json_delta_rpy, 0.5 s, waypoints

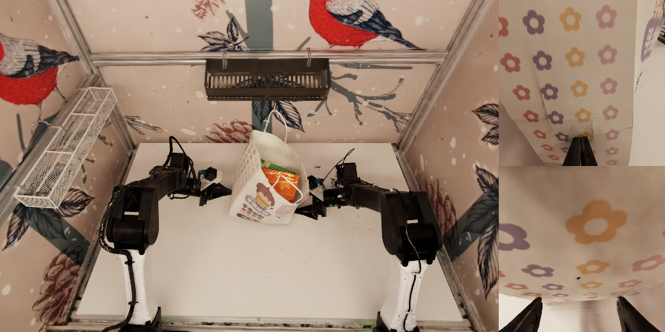R 417 -112 75, 12 91 -40, 99 -12 4, 72. L 431 124 110, 4 -96 -29, -99 -1 -11, 3. Camera -120 22 909, 64 3 -77, 2 -100 -2

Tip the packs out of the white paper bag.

{"right": {"position": {"x": -1.0, "y": 1.3, "z": 2.3}, "rotation": {"roll": 0.0, "pitch": 0.0, "yaw": 0.1}}, "left": {"position": {"x": -1.2, "y": -1.2, "z": 0.3}, "rotation": {"roll": -0.2, "pitch": 0.1, "yaw": -0.3}, "grip": 0.04}}
